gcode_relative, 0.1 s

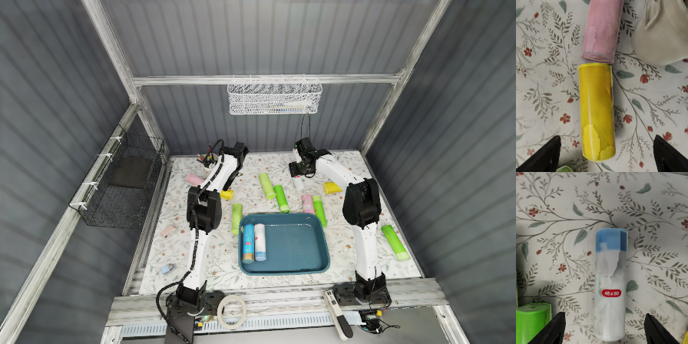R 529 -148 107, 47 6 -88, 16 -99 2, 70. L 481 220 111, 23 39 -89, 91 -42 5, 75. Camera -124 90 908, 63 -4 -77, -6 -100 0

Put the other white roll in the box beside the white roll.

T1 G91 G1 X0.0 Y0.0 Z0.0 A0.0 B0.0 C0.0 S70.0
T2 G91 G1 X1.7 Y1.3 Z-0.1 A0.0 B0.0 C0.4 S75.9
